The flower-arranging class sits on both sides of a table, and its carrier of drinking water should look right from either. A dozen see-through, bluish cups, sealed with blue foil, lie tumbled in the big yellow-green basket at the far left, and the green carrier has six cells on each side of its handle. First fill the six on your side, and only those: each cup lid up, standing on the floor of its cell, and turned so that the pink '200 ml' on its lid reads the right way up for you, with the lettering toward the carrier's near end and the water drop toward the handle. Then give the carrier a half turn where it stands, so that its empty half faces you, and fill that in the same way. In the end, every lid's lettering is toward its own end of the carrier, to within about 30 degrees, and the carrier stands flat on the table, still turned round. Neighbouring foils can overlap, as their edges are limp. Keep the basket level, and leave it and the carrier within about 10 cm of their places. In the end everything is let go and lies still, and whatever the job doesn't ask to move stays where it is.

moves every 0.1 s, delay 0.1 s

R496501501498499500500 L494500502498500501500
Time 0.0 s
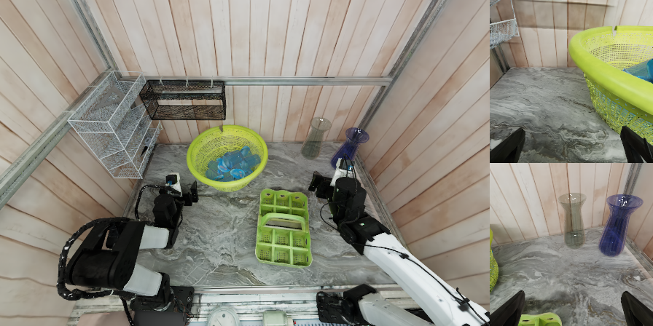C551 R573641354516532593598508480094 L435670366504521598600496497094

R492502501497497500500 L488500505496499502500
R483503502493495501500 L474496508492498504500
R474501502490492502500 L465489511491499506500
R473497503491492502500 L469487510491500506500
R473498500490492502500 L472490503487502505500
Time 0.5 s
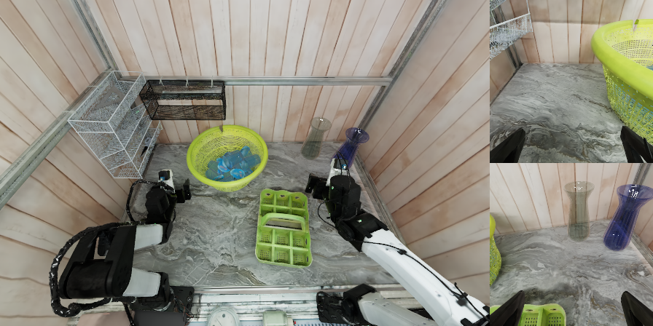C551 R569644354512539591599506484094 L425668368497528596600499503094

R472503497488492502500 L473494498483504504500
R469504495486492502500 L468489495482503504500
R468504492485492502500 L471482491483504503500
R469505490484492502500 L478480486482506501500
R471505488484492502500 L482479482482506500500
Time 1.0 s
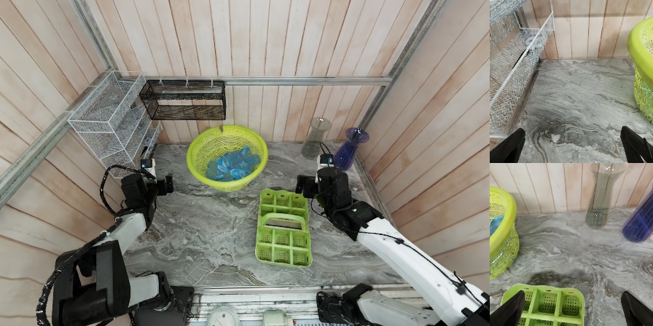C551 R558644353502553585600505494094 L410660369493542591600504506094

R472506485484492501500 L488474480482507500500
R473506482484493500500 L494471478483507499500
R473505481483493500500 L498468476484507499500
R482503485487495500500 L502479479488506499500
R484503483487496500500 L507478479488507499500
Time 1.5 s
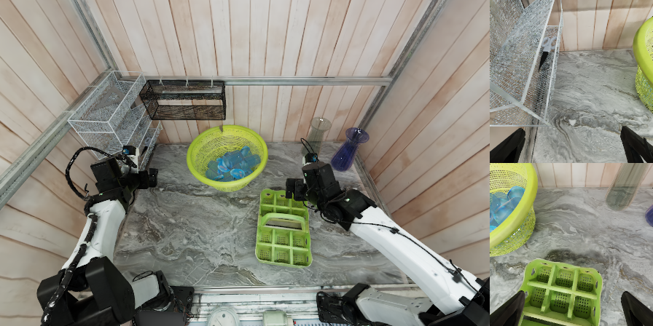C551 R547646348494568573600505504094 L402646364495556583600506502094

R483503480486495499500 L510475478488507498500
R478502478485494499500 L509462479489507499500
R483501483488496500500 L507470484492506499500
R486502479487496499500 L511476485490507499500
R487502476486496498500 L515481485487508498500
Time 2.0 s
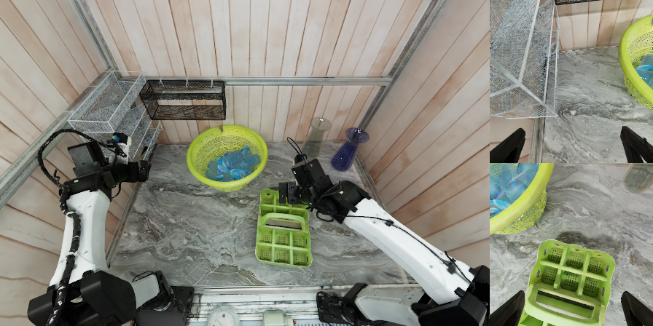C551 R541647342491578562599504510094 L404632359499563578600507496094

R482499473485495497500 L518471487487509499500
R487500478488496498500 L516475488491507499500
R489500474486497497500 L523478491490508499500
R491500470485497496500 L527483495488509499500
R488498468484496496500 L529478501488510500500
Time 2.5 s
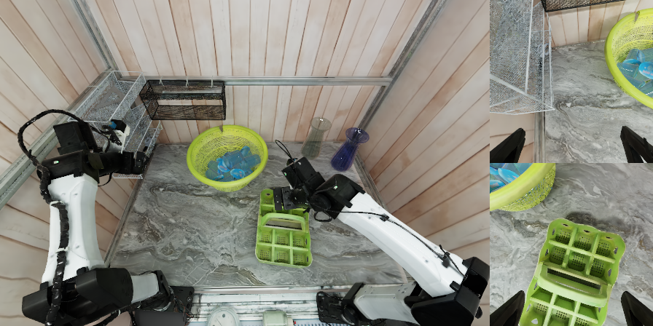C551 R536647334490587549599503515094 L408620358504570571599506488094

R490498466484496495500 L531482506488509501500
R493499466483497494500 L533490509488508501500
R495499467484497494500 L532497511487507501500
R498499473487498495500 L531507515488504500500
R502499477490499495500 L530513517489502499500
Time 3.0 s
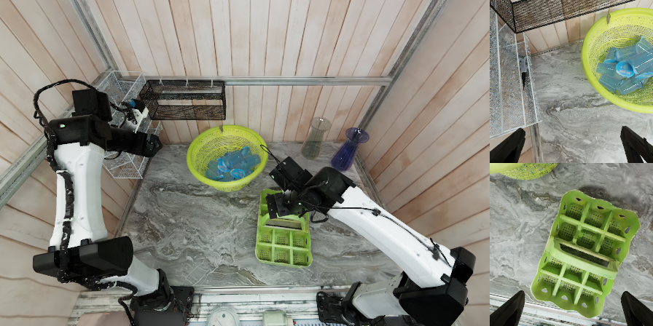C551 R531645324492594533598502521094 L421611366512577563596506474094

R502499481492499496500 L531516518490502499500
R501498487494500497500 L520511512493500499500
R501499491496500498500 L520512513494499499500
R501499494497500498500 L523515513495499499500
R501499495 L530517519495500499500
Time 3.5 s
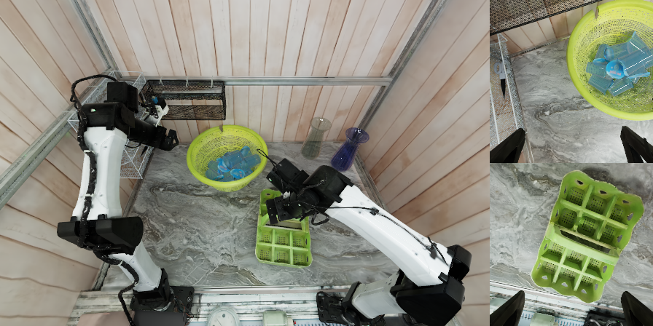C551 R531645320494596527598500521094 L431617374515582554595503469094

R500499495 L523515515496500499500
R500498496 L522515516497499499500
R499499497 L524516514497498499500
R500499498 L530519517497498499500
L525516515
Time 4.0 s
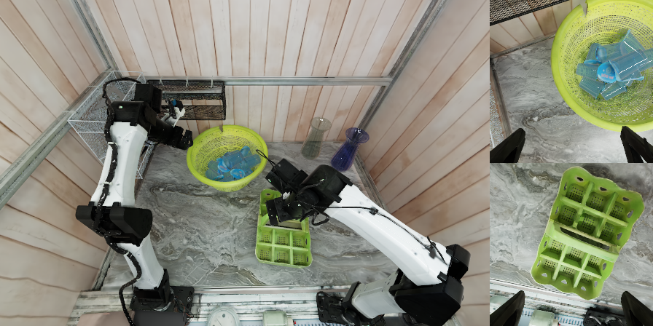C551 R531645319495597525598499522094 L442624379517586549595500467094

L524518514498498500500
L525518513499498500500
L530522513498499500500
L525522510497499500500
L524527509496498501500
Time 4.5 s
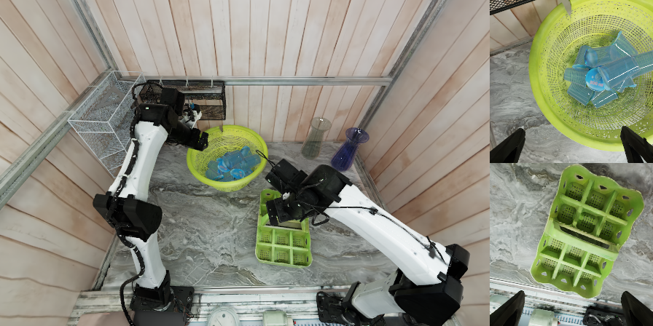C551 R531645319496597525598499522094 L453631384518587545594499466094

L525528506496498501500
L529530505496498502500
L525526504496499501500
L520524503497499502500
L515521502497498502500
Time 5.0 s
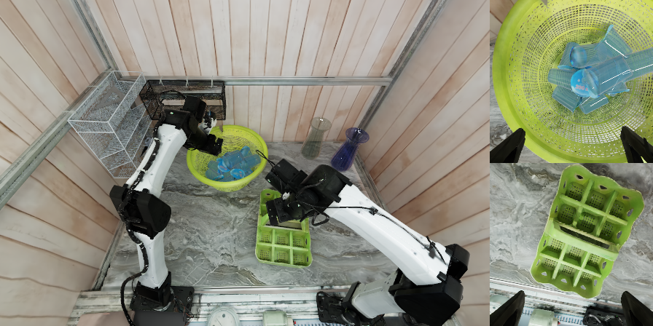C551 R531645319496597525598499522094 L464640385517590541593498465094

L515520501497498502500
L515519501498499501500
L513518500497499501500
L509516500498498501500
L508512501499498501500
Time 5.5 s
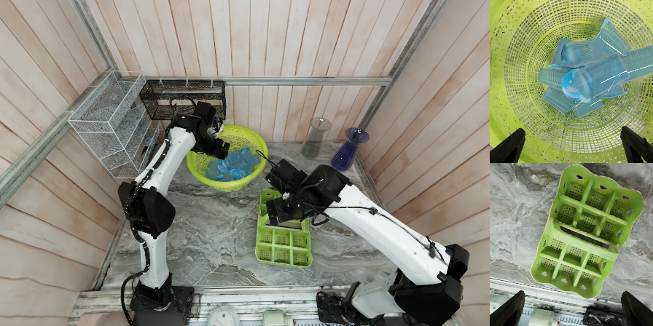C551 R531645319496597525598499522094 L469646385516591538594498465094

L508512500
L508511499498499502500
L508511499
L506510499
L504508500
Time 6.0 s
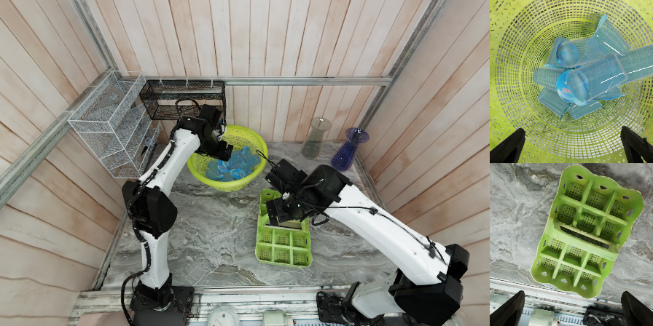C551 R531645319496597525598499522094 L472649385515591538594499465094

L502507500
L501507500
L501507500
L501507500
L501507500
L500505500
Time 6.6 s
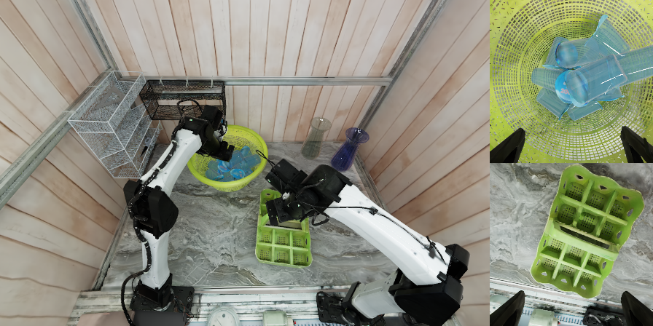C551 R531645319496597525598499522094 L473649385515591538594499466094

L500502499
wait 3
L501500500500503500500
L502500501500505501500
L506501503501511502495
L509501505501517502495
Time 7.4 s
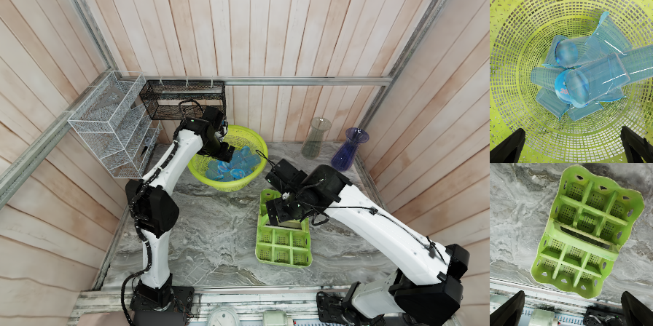C551 R531645319495597525598499522094 L473651385514592537594500465093

L512499506502522502493
L515496506503526502495
L515495505504529502493
L516496505504530502495
L516498504504531502493
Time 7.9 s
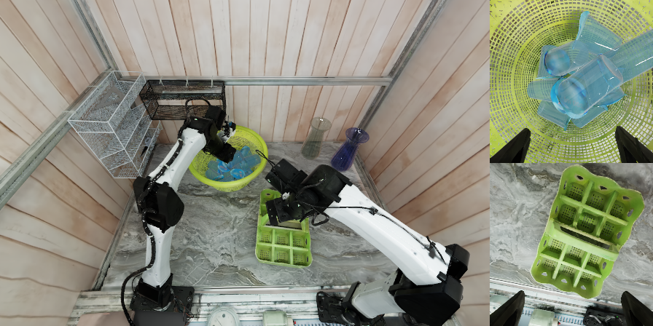C551 R531645319495597525598499522094 L477653388518592535582505443082

L516498504504531501495
L515499502504531501493
L515498502505531501495
L515498501505530500493
L515499501506530500495
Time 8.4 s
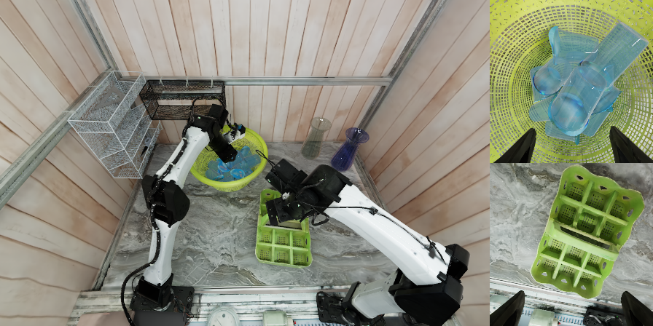C551 R531645319495597525598499522094 L482654391526591531558512419071

L514500501505527499494
L513502501504524499500
L513504502503518498500
L512508501502513498500
L512513503501509498500
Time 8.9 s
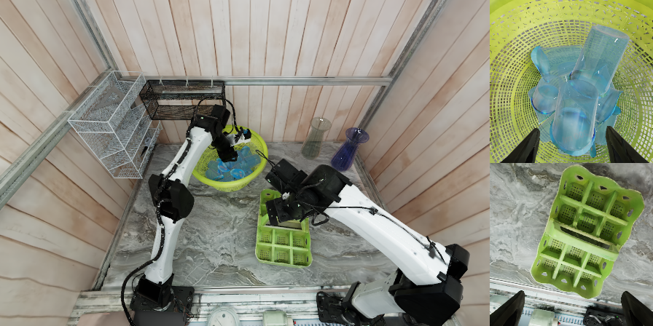C551 R531645319495597525598499522094 L486657393531591528534517408065

L513516505501506497500
L513514505501504497500
L514514505501504496500
L513510505501503496500
L512509506501503496500
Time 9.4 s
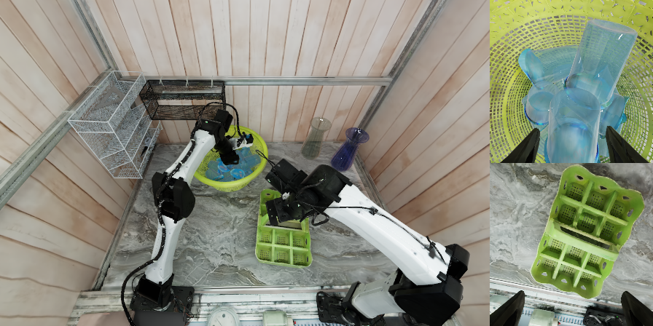C551 R531645319495597525598499522094 L488663394532591527531517406065

L511508505500503496500
L510509503500503497500
L509505502500502497500
L509504502500502497500
L509504502500502497500
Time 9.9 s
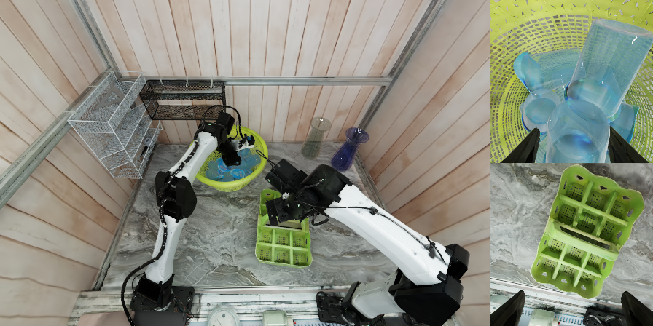C551 R531645319495597525598499522094 L490666396532591528530518406065

L508506502500502497500
L507503501500502497500
L506501501500502497500
L506499500500502497500
L505499500500502497500
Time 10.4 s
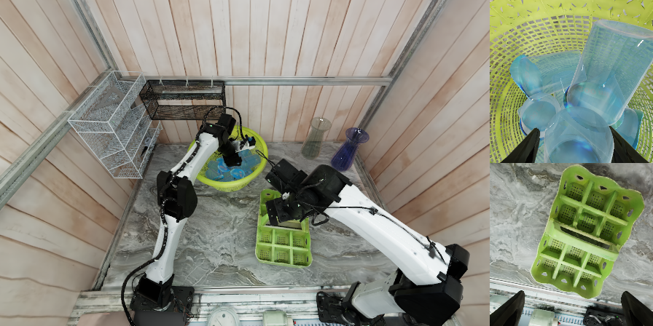C551 R531645319495597525598499522094 L490668396532590528530518406065

L505499500500502497500
L505499499500502497500
L505499499499501497500
L503500499
L502498499
L501498500
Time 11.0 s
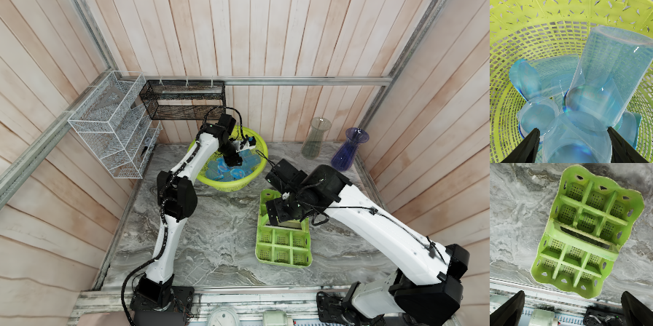C551 R531645319495597525598499522094 L492668396535590527529517406065

hold
hold
hold
hold
hold
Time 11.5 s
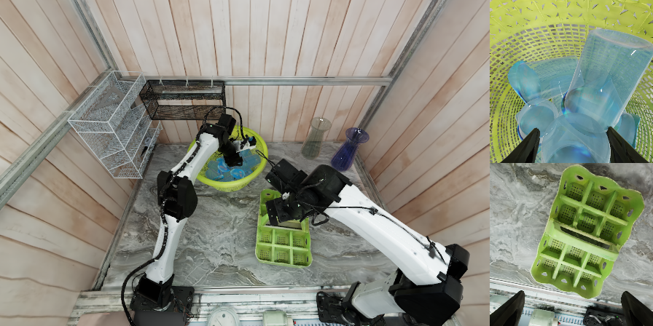C551 R531645319495597525598499522094 L492668396536590527529517406065

hold
hold
hold
hold
hold
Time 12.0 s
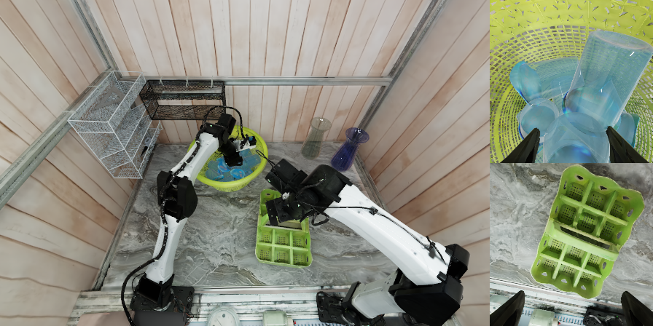C551 R531645319495597525598499522094 L492668396536590527529517406065

hold
L500500500501500500460
L500500500501500500460
L500501500501500500460
L499500500500500501460
L499500500500500501460
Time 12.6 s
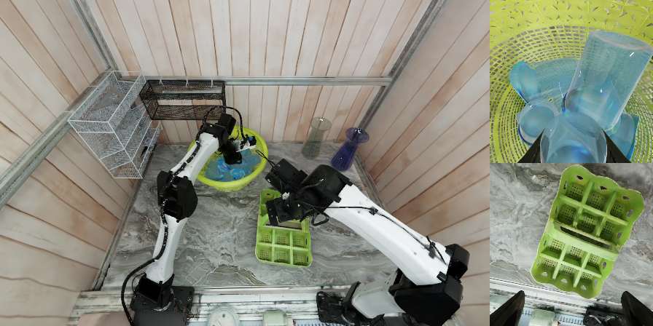C551 R531645319495597525598499522094 L492668396536589527529517406045

L499500500500500501460
hold
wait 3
R498500502502500500500 L496496499
R495501504505500500500 L494493498
R488501508511499501500 L488483494498500501490
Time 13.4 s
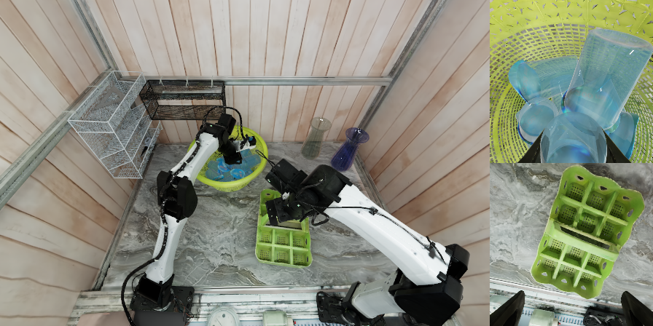C551 R531645319495597525598499522094 L492668396535590527529517406045

R482502512516499501500 L483474489497500502490
R478501515522500502500 L480464484496499500490
R476495519526501504500 L476462479494497500490
R484491517522502505500 L481474482494497500490
R484487520523504506500 L489470479493493497490
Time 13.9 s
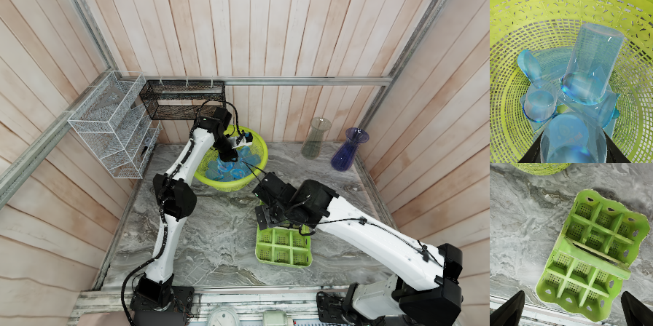C551 R522648321493590542596495527094 L487659392533591524530514406045

R482487520525504507500 L495471475491488494490
R477487518528503508500 L500470473489482492490
R476485518530503509500 L504465471489478489490
R476480520531505511500 L507457472491476487490
R477476520532505513500 L510451472492475486490
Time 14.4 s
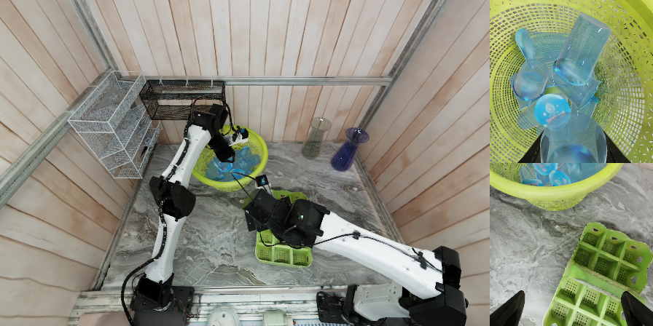C551 R513647325487575565596493527094 L484654385531593518547501412045

R479474518532505513500 L514453473492475486490
R481472516532505513500 L515461475491475486490
R482469514533506513500 L514466476490475486490
R483468513533506513500 L513466476490475486490
R487467510533507513500 L514466477490475486490
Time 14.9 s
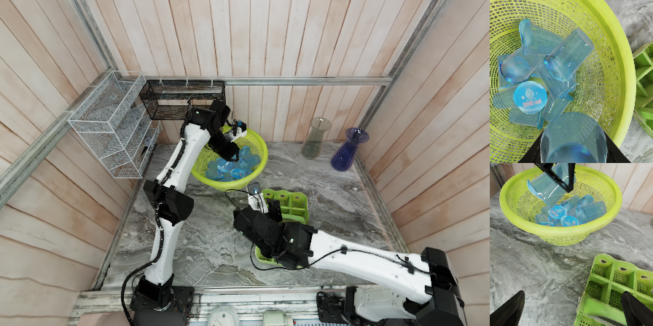C551 R504645329481548586597496523094 L487645378535592518571486431045

R489468508532508513500 L515469477489475487490
R493471506530508512500 L515472475488475487490
R495475503527508511500 L515473474488475487490
R500478502521508509500 L514471471488475487490
R503479501516507509500 L515469472490475487490
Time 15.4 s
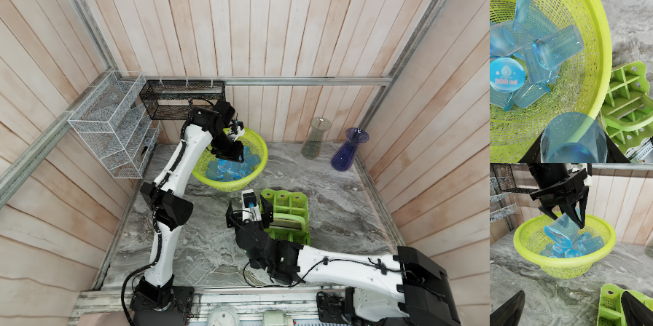C551 R499640330482515597598499518094 L492641370538591514586471459045

R505482500511505508500 L515471471490475487490
R506488500507503505500 L513475471490477488490
R505494499504502503500 L510477477493482489490
R503499499 L508478482495485490490
R503502499 L507480485497487491490
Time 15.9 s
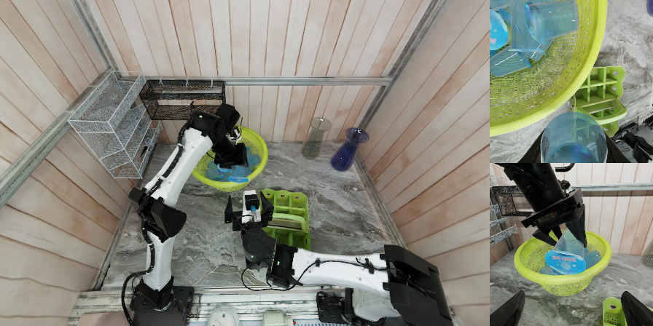C551 R499634330486503599599504514094 L496638360541591512591461488045

R502503499 L506482484497490492490
R501503500 L506482484498492492490
L506481486499493492490
L505482490501495493490
L505482490501496493490
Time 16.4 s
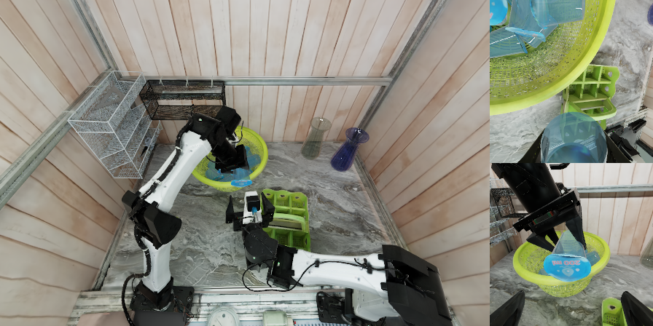C551 R500634330487502599599505513094 L496637356542590511591458502044

L504484489501496493490
L504484487500496494490
L504483489501497494490
L504482493502498494490
L503483494503499494490
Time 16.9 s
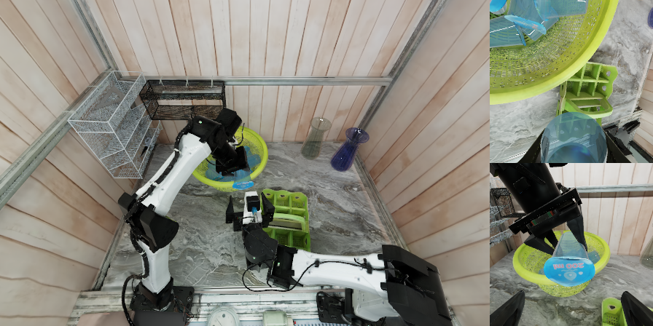C551 R500634330487502599599505513094 L497637354542590511590457507044

L502484495503500494490
L502484495503500494490
L503483495503501494490
L502485496503501495490
L502490498502500497490
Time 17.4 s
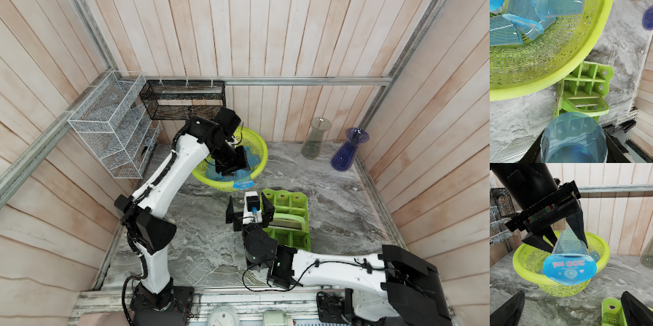C551 R500634330487502599599505513094 L497635353545589512589454507044

L502497499
L501502501
L501503501
L501503500
L501503500
L501503500
L500502501
L500502501
L500502501
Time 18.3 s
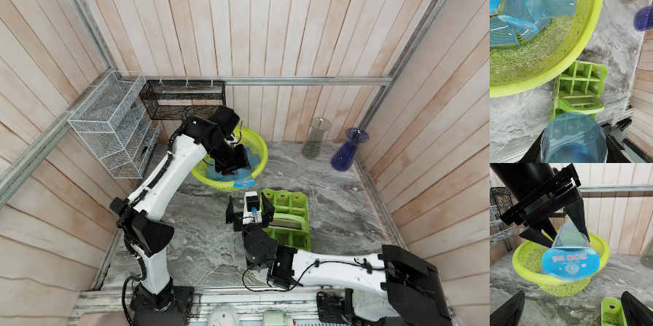C551 R500635330487502599599504513094 L498633352547587514588452506044

L500502501
L500502501
L500502501
L500502501
L500502501
L500502501
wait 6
R500499502
R499499504500499502500
R498499509501499504500
R497498514501498507500
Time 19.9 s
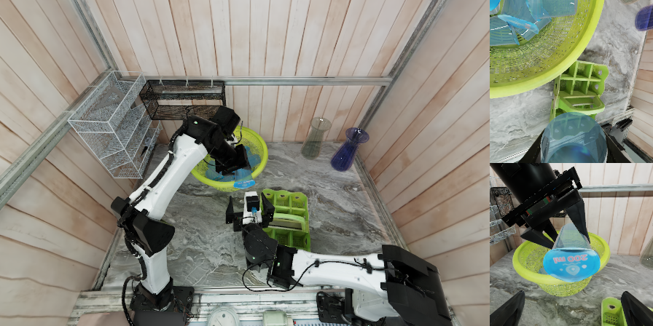C551 R500635330486502599599504514094 L498633353546588513588452507044

R497496519502499509500
R497492520503498510500
R496488518503498510500
R495484515503498510500
R495482513503499509500
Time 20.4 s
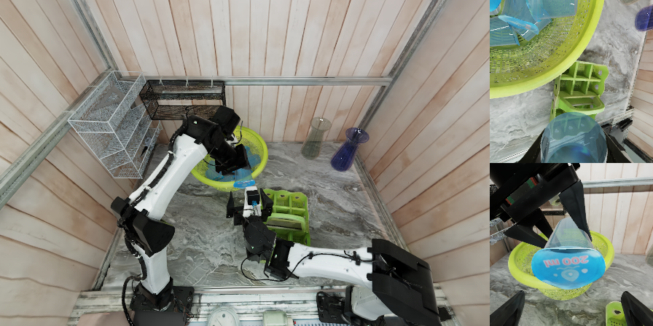C551 R500638337485503599599507514094 L498633353546588513588453507044

R494481512504499509500
R495483512503499508500
R497484509503499507500
R497484509503499506500
R497484509503500506500
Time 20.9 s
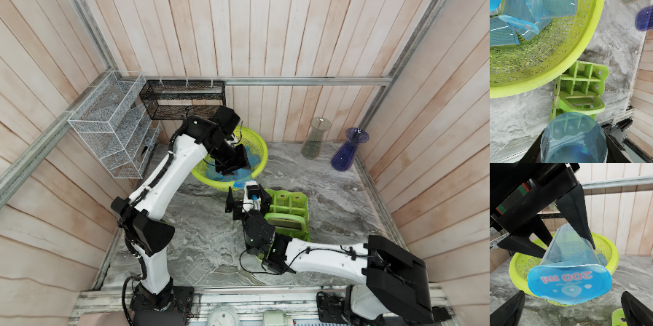C551 R498637340484502599598510515094 L498633353546588513588453507044

R497484508503500506500
R498484506503500506500
R498484504503500505500
R499484503503500505500
R499484503503500505500
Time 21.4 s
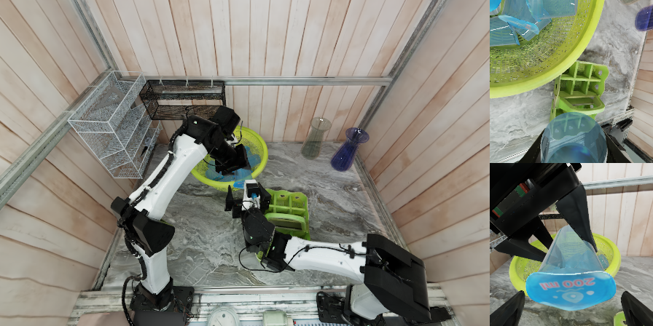C551 R498637341484502599598510516094 L498633353546588513588453507044

R499484503503500505500
R499486503502501505500
R500491502501501503500
R500496501
hold
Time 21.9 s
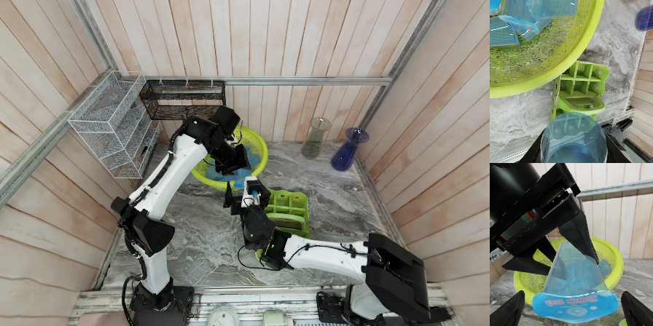C551 R497633342484499599598514516094 L498633353546588513588453507044

hold
hold
R501501500500500500460
R500501500500500500460
R500501500500500500460
R499501499500499500460
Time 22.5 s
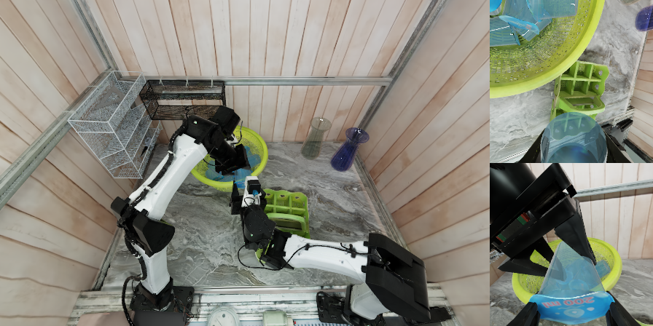C551 R498633342485499599598515515058 L498633353546588514588453507044

R499501499500499500460
R499501499500499500460
R499501499500499500460
hold
L501500500500500499532
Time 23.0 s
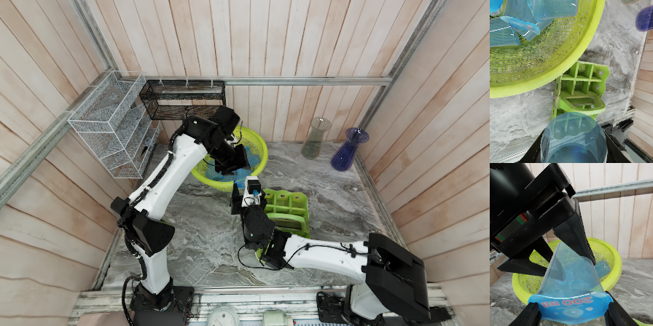C551 R498633342485499599598515515056 L497633353546588514588453507044

L501500500500500499532
L501500500500501499528
hold
L498502498
L498502498
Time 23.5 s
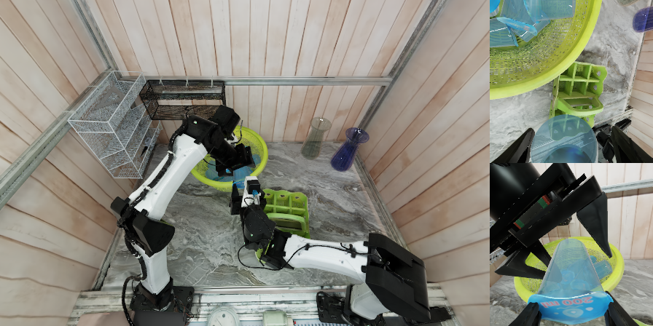C551 R497633342484499599598515516056 L498632353547587514587452506075

L497498501
L496493504501500500500
R502499499500500498490 L493484511503501500500
R502500498499499496490 L490479518505501500500
R503502495498496492490 L482487529507503503500
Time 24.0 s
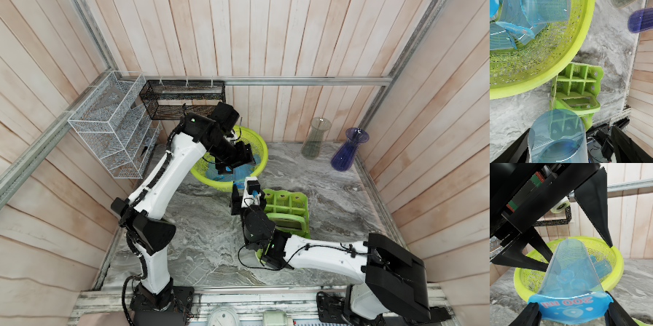C551 R497634342484499599598514516056 L498629354548586516587450505075

R503503492497494487490 L475496534509505505500
R503501492497494488490 L477504526506505506500
R503497491497493487490 L476514526507506509500
R503499490497492486490 L476518528508508512500
R504502489497491484490 L474521533510508513500
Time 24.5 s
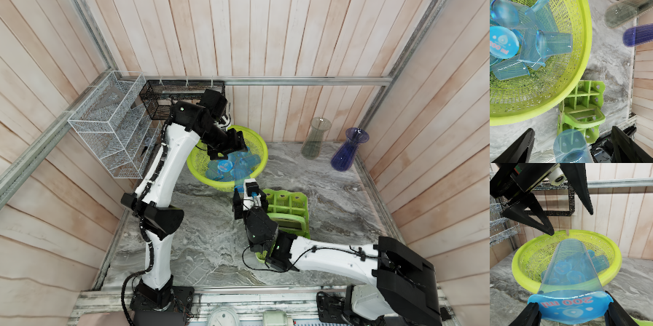C551 R498636340478505597598504522056 L491625366547585524588452496075

R504504488496490482490 L472527538511508516500
R504505487496490481490 L471531536511509518500
R504504489496491482490 L476528533511509517500
R505505488497490481490 L478534532511510518500
R505506487496489480490 L480539532511510519500
